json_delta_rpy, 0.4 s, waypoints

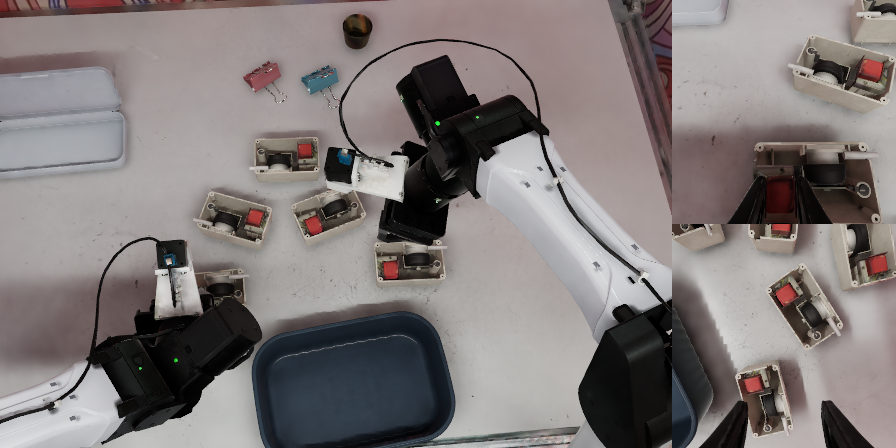R 330 -99 129, 6 33 -94, 98 -18 0, 52. L 238 154 58, 70 10 -70, 12 -99 -3, 20. Camera 10 -15 878, 38 -2 -93, 1 -100 2

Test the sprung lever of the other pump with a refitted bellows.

{"right": {"position": {"x": -0.2, "y": 0.2, "z": 0.0}, "grip": 0.57}, "left": {"position": {"x": 0.0, "y": -1.5, "z": -1.8}, "rotation": {"roll": -0.5, "pitch": 0.1, "yaw": -0.2}, "grip": 0.15}}
